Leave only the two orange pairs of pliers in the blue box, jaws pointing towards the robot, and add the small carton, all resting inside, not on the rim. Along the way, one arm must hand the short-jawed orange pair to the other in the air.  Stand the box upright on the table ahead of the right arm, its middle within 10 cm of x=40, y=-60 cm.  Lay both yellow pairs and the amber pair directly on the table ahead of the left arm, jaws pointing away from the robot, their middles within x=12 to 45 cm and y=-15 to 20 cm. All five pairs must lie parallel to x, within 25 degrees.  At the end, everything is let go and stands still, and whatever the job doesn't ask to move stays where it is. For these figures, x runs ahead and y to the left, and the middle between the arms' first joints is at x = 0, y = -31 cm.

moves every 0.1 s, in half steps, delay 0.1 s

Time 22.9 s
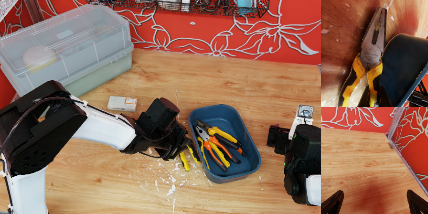C551 R599659356542536583591479463095 L523675352565572526555432550015

L451510480494510559490
L454508484496510559490
L458508487495512557490
L460506489497512557490
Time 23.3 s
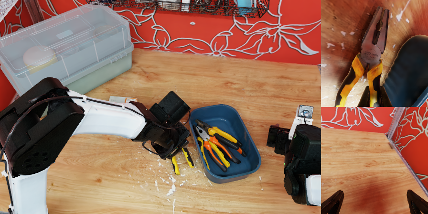C551 R599659356542536583591479463095 L519676350544587520572452550015

L456506490497512557490
L454500488498510559490
L452494488498510559490
L448486489498508559490
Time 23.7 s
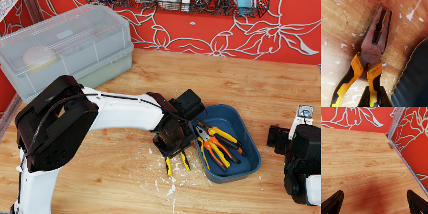C551 R599659356542536583591479463095 L517678349523596515584472547015

L446478489497508557490
L440458488498508559490
L436442488498508561490
L440450488500506548490
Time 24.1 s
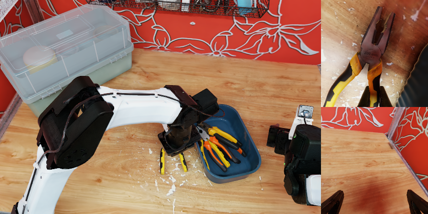C551 R599659356542536583591479463095 L515675348502599513590492544015

L442466489501504536490
L442482487500502528490
L453486492499502522490
L463486497500502518490
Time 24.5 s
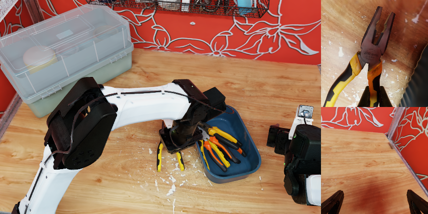C551 R599659356542536583591479463095 L513672347492599513591502542015

L467486498502502516490
L474486499502502512490
L484486500501502508490
L492488501
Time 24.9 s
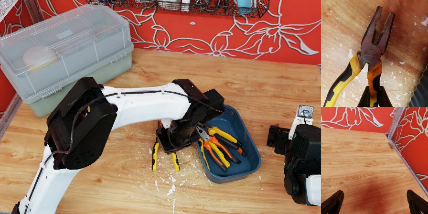C551 R599659356542536583591479463095 L509671346486598513590508542015

L498490500
L500494500
hold
hold
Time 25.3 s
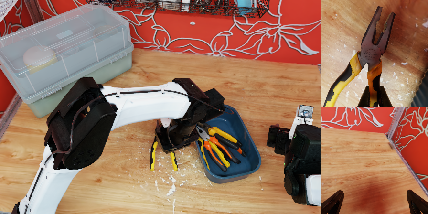C551 R599659356542536583591479463095 L508670346484598513591509541015

L502496500
hold
hold
hold
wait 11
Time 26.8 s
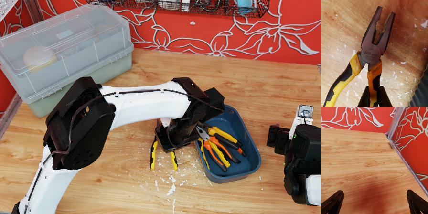C551 R599659356542536583591479463095 L508670347484598513591509541015

hold
L481500496501502504490
L461498491499504508490
L434494486500506512490
L413492485500508518490
L414492493500508518490
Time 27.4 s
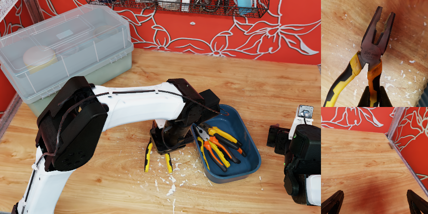C551 R599659356542536583591479463095 L503669344482598512591511540015

L413494495501508522490
L408496494501510524490
L397498487500510528490
L420498490501508522490
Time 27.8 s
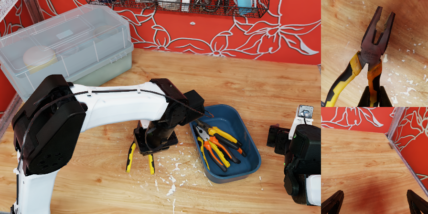C551 R599659356542536583591479463095 L491667342477596513591517537015

L420496492501510522490
L414496491499510524490
L397498487500510528490
L419498494499508524490
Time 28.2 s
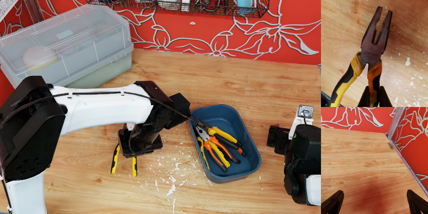C551 R599659356542536583591479463095 L480665340471595514591523533015

L416500491499510522490
L412504489499510520490
L395506483499512520490
L423504494500508516490
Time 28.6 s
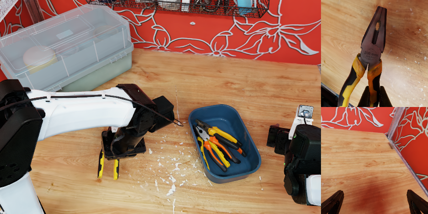C551 R599659356542536583591479463095 L468664337465593514591529530015

L429506497501510506490
L425512496498512498490
L406518488495512493490
L432512493495510495490
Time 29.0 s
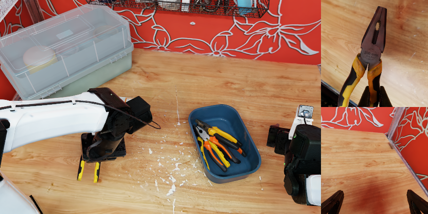C551 R599659356542536583591479463095 L456664335467593516592528528015

L445518493495514491490
L444526491494516489490
L425532483492514485490
L446522489493512489490
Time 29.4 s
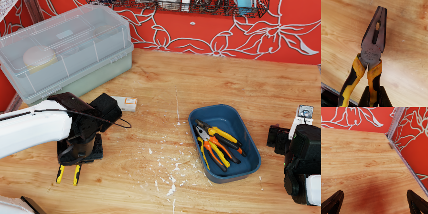C551 R599659356542536583591479463095 L444665333473595516594522526015

L453520494492516487490
L451526492492520483490
L430530487491518479490
L427534485493522479490
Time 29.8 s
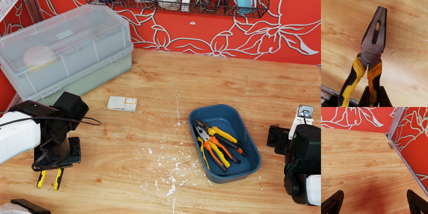C551 R599659356542536583591479463095 L432666330481597514596515525015

L442536491493528479490
L460536499495530480490
L483540510500530484490
L500542518503526490490
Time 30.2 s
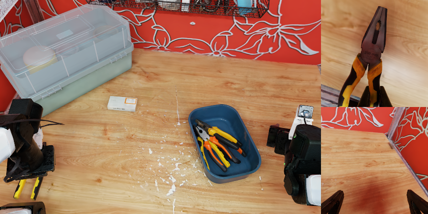C551 R599659356542536583591479463095 L420670325489599509597509522015

L509544521505522491490
L507538521505514493490
L505534522505508493490
L503530522505504495490
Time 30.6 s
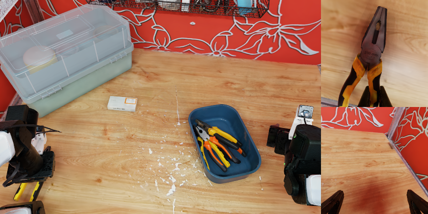C551 R599659356542536583591479463095 L420675325493599509599506513015

L505530520505504495490
L504530518503502496490
L504530518503502496490
L504526518503502496490
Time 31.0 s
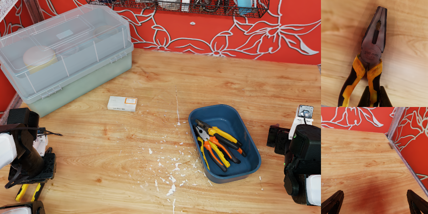C551 R599659356542536583591479463095 L419678326493599510599506512015

L504522516503502496490
L504516516503502496490
L504514516503500496490
L506514513503500496490
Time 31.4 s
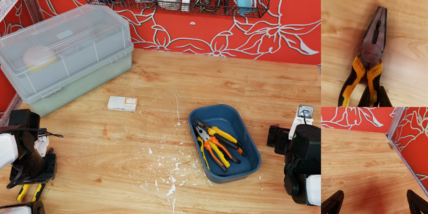C551 R599659356542536583591479463095 L419680326493599510599506512015

L506514511
L505510509
L503506508
L502504504
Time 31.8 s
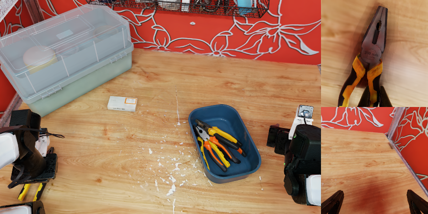C551 R599659356542536583591479463095 L419681327493599511599506512015

L502502502
hold
hold
L502502502500502498515
L502502502500502498515
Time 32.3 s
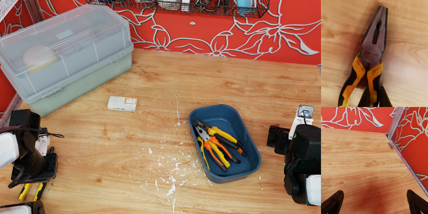C551 R599659356542536583591479463095 L420681327493599511599505512015

L502502502500502498513
L501502492
L500502488
L500502486
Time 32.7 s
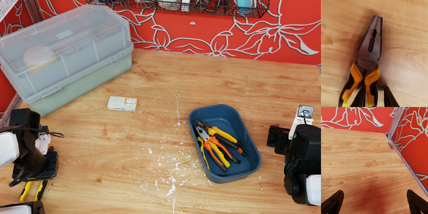C551 R599659356542536583591479463095 L420681329495599514599504512028

L500478488
L502456488496498499500
L522436499
L540426511504498498500
L566438512501496496500
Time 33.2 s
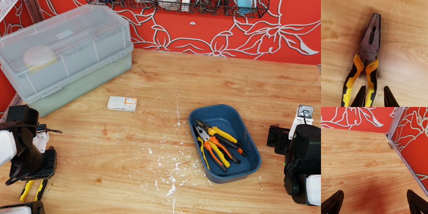C551 R599659356542536583591479463095 L421676329495599513599503511028

L575452506499490496500
L575462506499486496500
L574466511501482496500
L573468517502480498500
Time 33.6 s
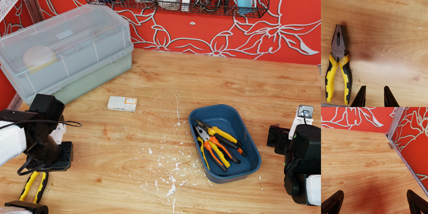C551 R599659356542536583591479463095 L435669330499599514600500506028

L575468521504480498500
L551472520504482499500
L551472520506482499500
L557470521506482499500
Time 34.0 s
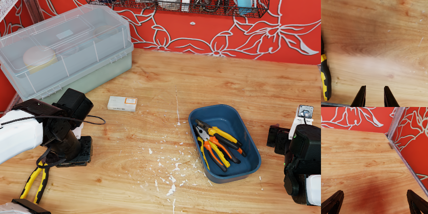C551 R599659356542536583591479463095 L447666332501599514600498508028

L576468524506486499500
L555472521506486499500
L553474521508486499500
L559474523508486499500
